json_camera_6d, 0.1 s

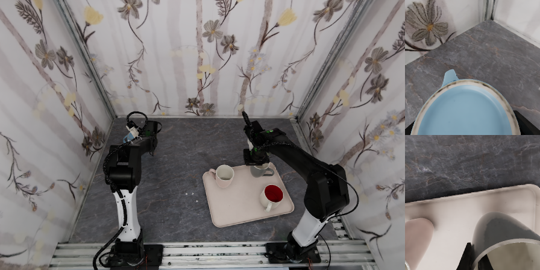R 225 129 907, -2 48 88, 100 -2 3, 8. L -353 31 1057, -64 -2 77, 63 -57 52, 93. Camera 900, 2 -63 -77
{"right": {"position": [0.225, 0.129, 0.907], "rotation": [-0.031, -0.875, 0.483, 0.999, -0.019, 0.031], "gripper": 0.008}, "left": {"position": [-0.353, 0.031, 1.057], "rotation": [-0.432, -0.818, -0.379, 0.632, -0.575, 0.520], "gripper": 0.093}}

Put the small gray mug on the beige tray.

{"right": {"position": [0.248, 0.129, 0.900], "rotation": [0.055, -0.906, 0.419, 0.998, 0.053, -0.017], "gripper": 0.000}, "left": {"position": [-0.354, 0.028, 1.056], "rotation": [-0.428, -0.818, -0.385, 0.634, -0.575, 0.517], "gripper": 0.093}}
